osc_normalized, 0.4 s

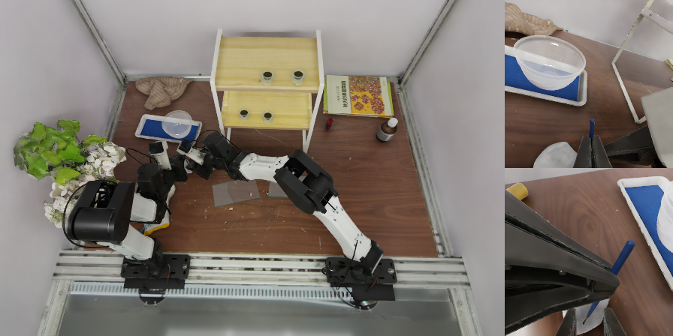R 338 235 33, 22 82 -54, 97 -26 0, 25. L 345 258 74, 91 -26 -31, -15 -93 33, 2. Camera -146 -8 949, 46 3 -89, 2 -100 -2

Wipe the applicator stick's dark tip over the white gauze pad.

[0.009, 0.105, 0.034, 0.004, -0.001, 0.009, 0.50, 0.016, 0.058, 0.021, 0.004, -0.005, -0.002, 1.00]
